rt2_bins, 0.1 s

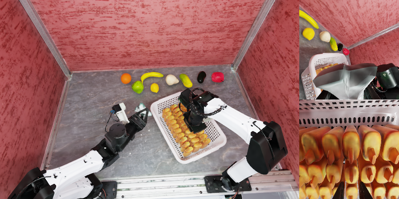R 239 -162 107, 1 0 -100, -93 -36 -1, 18. L 276 63 223, 82 -57 -9, -21 -44 88, 41. Camera -107 44 890, 56 -1 -83, -5 -100 -2

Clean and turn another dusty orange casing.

0 127 128 125 128 129 128 202 128 128 128 128 128 128 171
